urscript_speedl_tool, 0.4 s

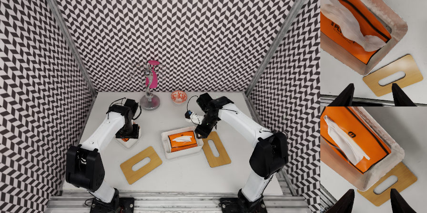R 204 744 430, -15 99 2, 55 6 83, 56. L -174 751 413, -8 99 10, 100 8 0, 59. Camera 890, -1 77 63, 100 1 0

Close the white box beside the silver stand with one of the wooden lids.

speedl(in_tool([-0.070, 0.067, 0.001, -0.11, -0.12, 0.84]), a=5) # right
rq_move(137) # right
speedl(in_tool([-0.084, 0.068, -0.002, -0.12, -0.09, 0.99]), a=5) # left
rq_move(131) # left
